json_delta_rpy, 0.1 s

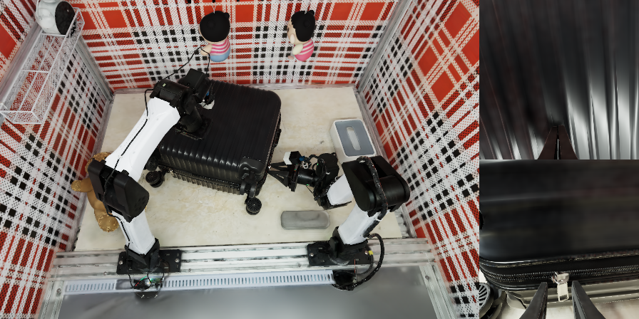R 273 -111 100, 37 92 -15, 92 -38 -3, 27. L 337 129 232, 23 -9 -97, -45 -89 -3, 0. Camera -166 17 930, 50 -1 -86, -4 -100 -1

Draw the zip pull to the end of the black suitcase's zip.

{"right": {"position": {"x": -0.4, "y": 0.0, "z": 0.2}, "grip": 0.30}}
